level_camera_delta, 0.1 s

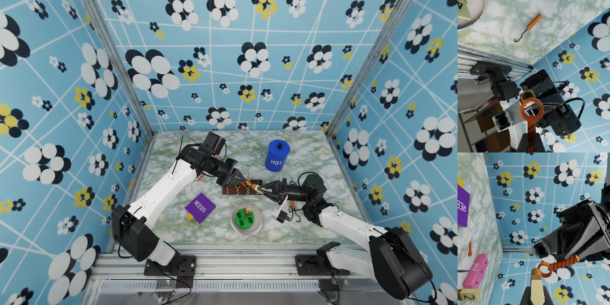R 117 646 336, -99 0 12, 0 -100 0, 8. L 54 607 352, 80 59 -7, 42 -48 77, 6. Camera 884, 0 78 62, 100 1 0

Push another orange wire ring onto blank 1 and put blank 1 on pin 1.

R500500500500500500492 L507509496499501501494
